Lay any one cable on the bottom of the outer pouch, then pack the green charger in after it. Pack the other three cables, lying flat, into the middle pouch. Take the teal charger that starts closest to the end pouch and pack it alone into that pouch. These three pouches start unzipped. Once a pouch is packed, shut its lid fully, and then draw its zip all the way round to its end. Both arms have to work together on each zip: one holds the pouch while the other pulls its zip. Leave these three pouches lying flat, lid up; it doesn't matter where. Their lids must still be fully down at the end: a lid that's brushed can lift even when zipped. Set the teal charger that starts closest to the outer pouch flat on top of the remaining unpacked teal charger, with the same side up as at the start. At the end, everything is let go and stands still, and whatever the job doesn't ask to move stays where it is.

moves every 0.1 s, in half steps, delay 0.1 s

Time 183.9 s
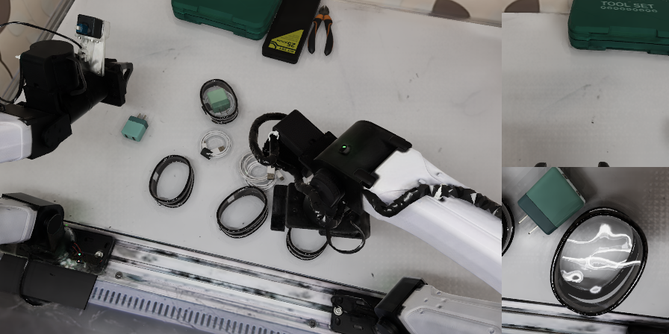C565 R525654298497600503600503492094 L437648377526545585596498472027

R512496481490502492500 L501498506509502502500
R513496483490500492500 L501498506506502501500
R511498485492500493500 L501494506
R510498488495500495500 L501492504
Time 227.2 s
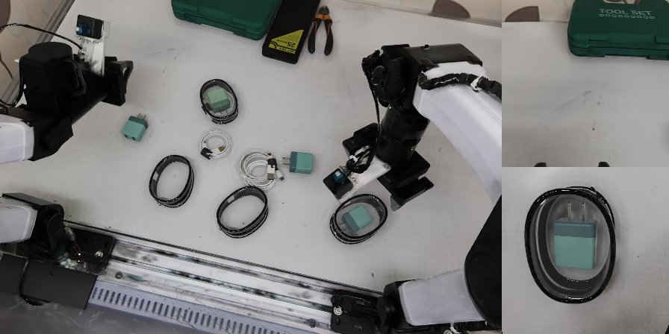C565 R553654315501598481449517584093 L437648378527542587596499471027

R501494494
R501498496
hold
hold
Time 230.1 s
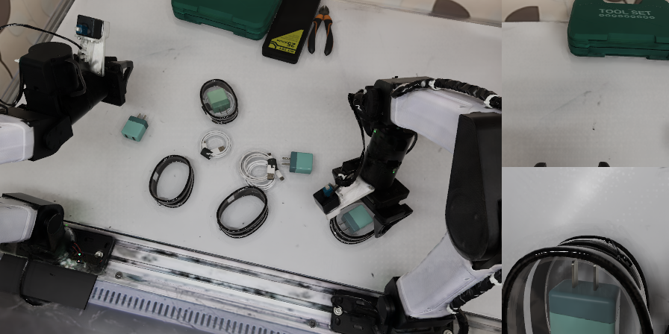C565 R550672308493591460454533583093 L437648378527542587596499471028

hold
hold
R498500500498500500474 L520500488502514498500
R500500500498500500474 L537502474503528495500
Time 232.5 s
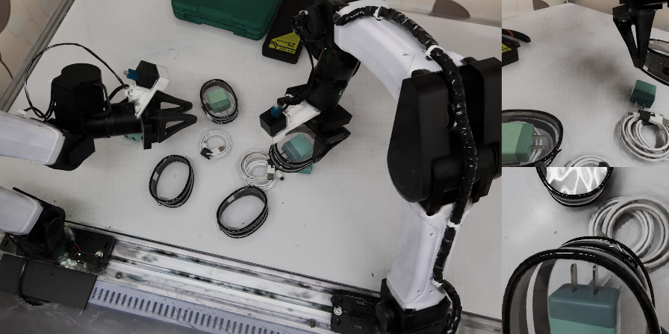C565 R522655335476590465441515579077 L475652350594525523527489404028

R507484492 L570480442517558484500
R507484492 L567482441515558485500
R507486492 L567488441513558485500
R503488495 L565492439511554485500
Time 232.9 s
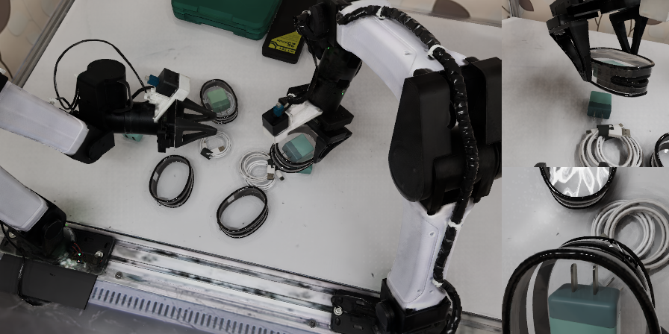C565 R522655334474589463440515579077 L486651343598518498500493400028

R499490496 L547494451510542488500
R500490500 L541496461506528491500
R500492502 L537496472507518494500
R498492502 L540500475503514495500
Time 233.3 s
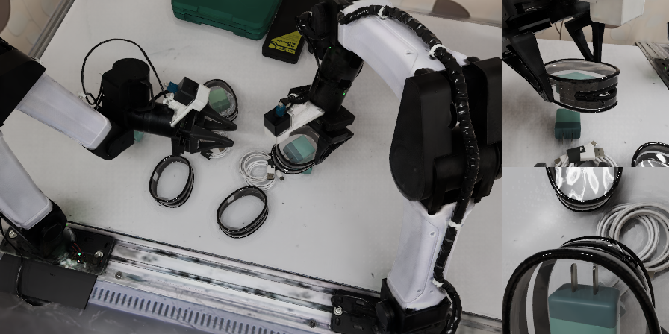C565 R522654334474589462440515578077 L493650337598514483484496401028

R498494502 L537502482502510498500
R498496502 L529506490
L525506495
L522504495500502500500
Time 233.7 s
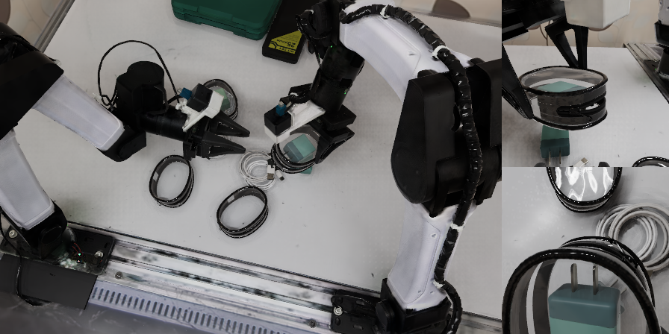C565 R522653334474589463440514578077 L498650334597513478478498402028

L522506495
L522508495
L521508494498502500500
L516508497
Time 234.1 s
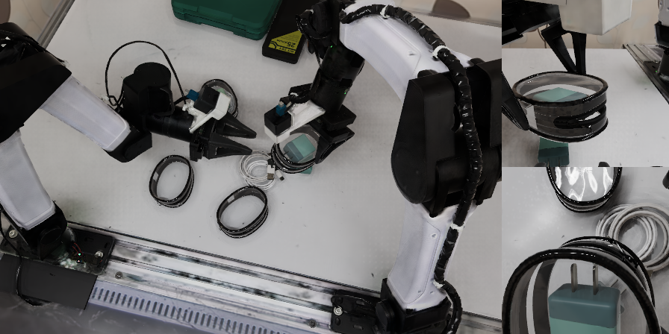C565 R522653334474589463440514578077 L501650333596513477477499403028

L510508498
L506506499
L504506499
L504506499
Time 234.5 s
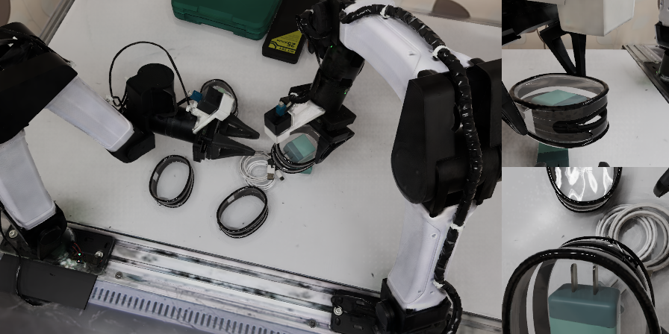C565 R522653334474589463440514578077 L502650333596512477477500403028

L504508497
L504506497
L504504497
hold
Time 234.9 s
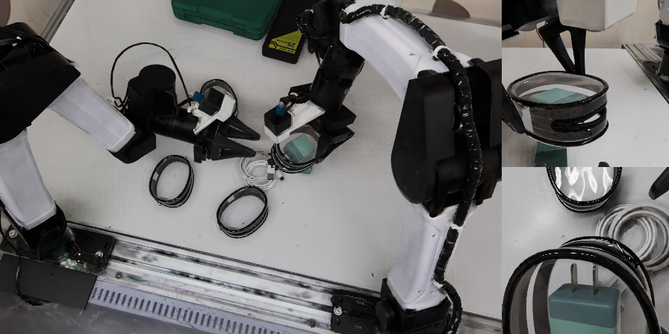C565 R522653334474589463440514578077 L502651333596513476476498403028

hold
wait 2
L512498499
L522494499
L527492501
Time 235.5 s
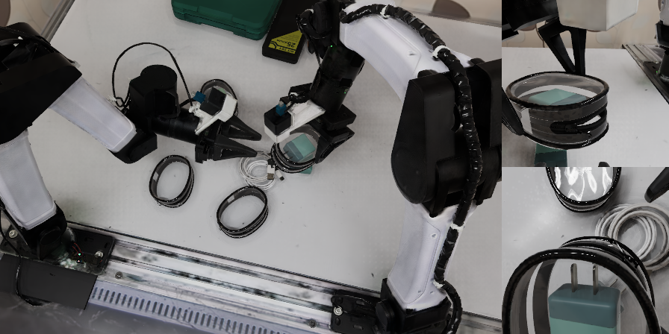C565 R522653334474589463440514578077 L504650333596513476476499403028

L525494501
L513500501
L512506499495498505500
L512510498495498505500
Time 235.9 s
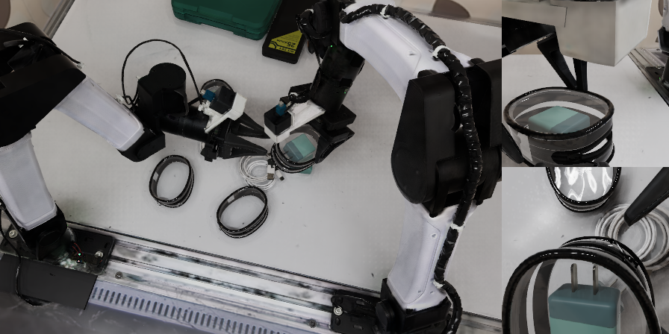C565 R522653334474589464440514578076 L507649333596512476476500403028

L516510497495498505500
L510512498497500505500
L508510500
L508508500
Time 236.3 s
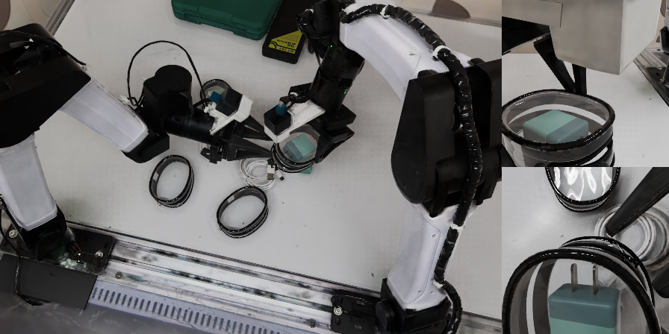C565 R522653334474589464440514579076 L509649332596512476476500403028

L506508501
L502508500
L500508500
L498508500
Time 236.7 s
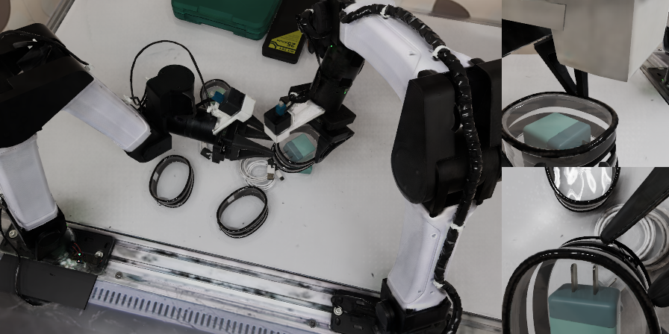C565 R522653334474589464440514579076 L510649332596512476476500403028

L498508500
L498506500
L500504500
hold
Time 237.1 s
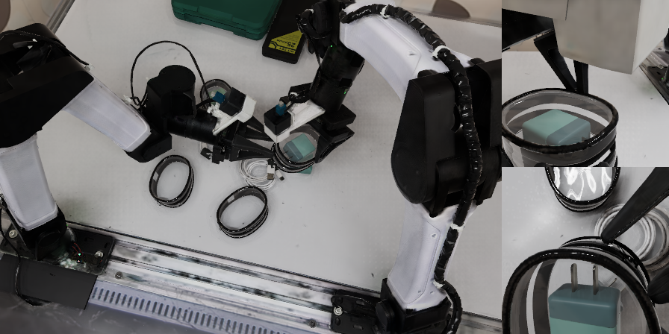C565 R522653334474589464440514579076 L510650332596513476476498403028

hold
hold
hold
L500498500500500498495
L500498500500500498495
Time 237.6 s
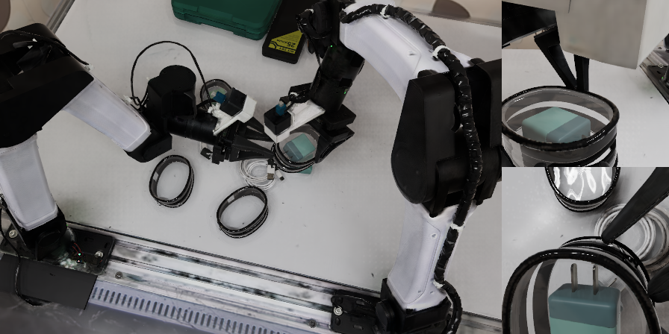C565 R522653334474589464440514579076 L510650332596514476476498403026

L500498500500500498490
L500498500500500498490
L500498498500500498490
L500498498500500500492
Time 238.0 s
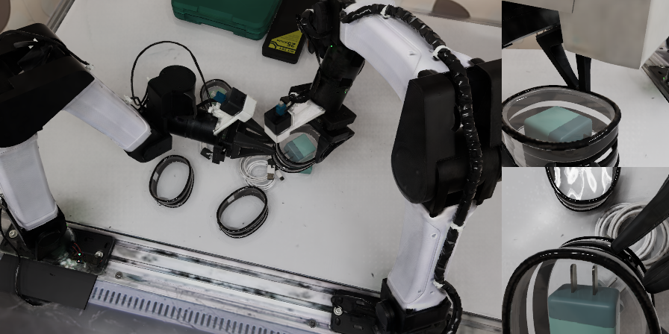C565 R523653334474589464440514579076 L510650332596514476476498403014

L500498498500500500493
L500498498500500500495
L498498498500500500495
L500498498500500500495
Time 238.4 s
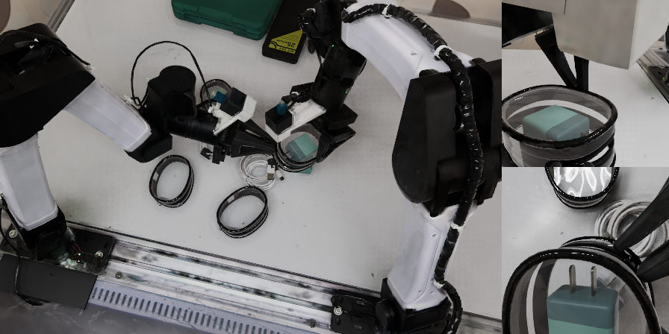C565 R523653334474590464441514579076 L510650332596513476476498403010

L500498498500500500505
hold
hold
hold
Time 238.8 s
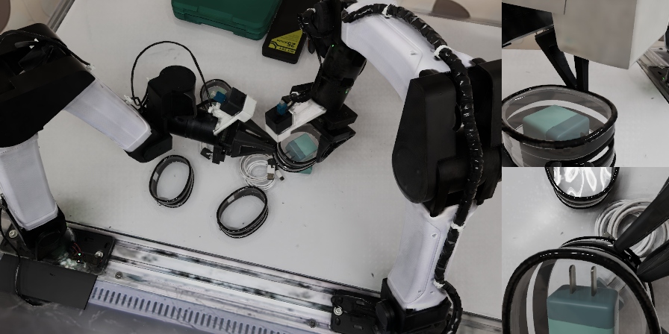C565 R523653334474590464441514579076 L510650332596513476476498403010

R500500500498508500490 L498500498500496500500
R500502500494514501490 L498500498500492500500
R502502498490530502490 L498500498500486500500
R503502495484542503490 L498498500500482500500
R501504494480556504490 L500498502500478500500
R502500500478564503490 L501496506502474500500
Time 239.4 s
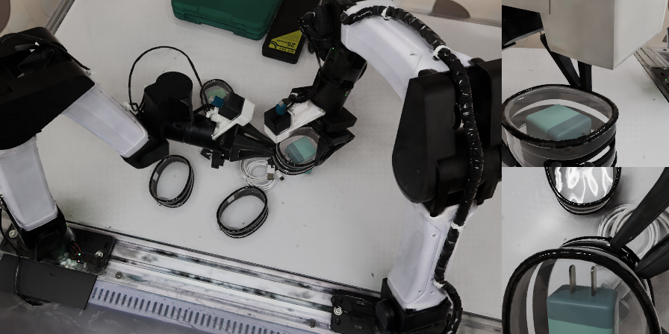C565 R523654333469587462449519584076 L510651331597514482482496402011

R502496500480564502490 L502494510504472499500
R500494498480562500490 L501492512504472497500
R498492500480560500490 L501490512504472497500
R498492511482562502490 L499490515505472497500
